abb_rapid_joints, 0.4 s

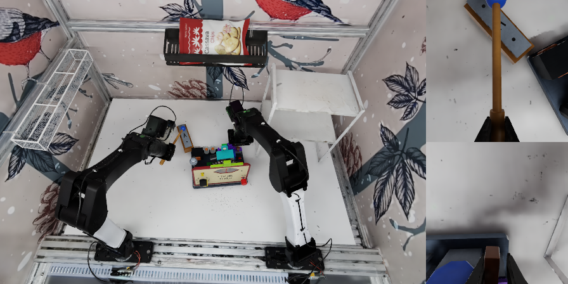R joints 25 130 112 -60 5 18, 448 -112 61, 19 0 -98, 11 -99 2, 22. L joints -18 93 66 -37 1 2, 366 183 111, 41 -14 -90, -33 -94 0, 13. Camera -108 -19 932, 54 2 -84, 4 -100 0
T_ROB_R: MoveAbsJ [25.2,129.9,111.8,-60.4,5.4,17.6], vmax, fine, tool0;
T_ROB_R: g_MoveTo 21.9;
T_ROB_L: MoveAbsJ [-17.7,92.5,66.0,-36.5,1.5,1.5], vmax, fine, tool0;
T_ROB_L: g_MoveTo 13.5;

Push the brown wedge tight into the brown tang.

T_ROB_R: MoveAbsJ [25.9,127.2,113.0,-59.7,6.0,17.2], vmax, fine, tool0;
T_ROB_R: g_MoveTo 22.4;
T_ROB_L: g_MoveTo 0.0;
